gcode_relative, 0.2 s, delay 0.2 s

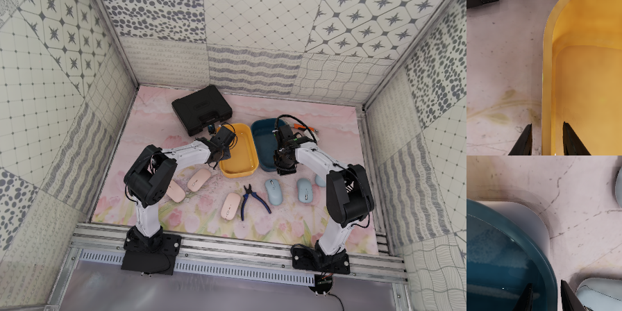R 339 -150 49, 15 5 -99, -94 -29 -16, 29. L 381 112 47, 48 1 -87, 27 -95 14, 30. Camera -117 20 983, 47 3 -88, 10 -99 2

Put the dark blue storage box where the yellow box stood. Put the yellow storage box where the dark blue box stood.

T1 G91 G1 X0.0 Y-0.5 Z12.2 A0.0 B0.0 C0.2 S0.0
T2 G91 G1 X-0.3 Y-0.4 Z-0.9 A0.1 B-0.3 C0.4 S0.0
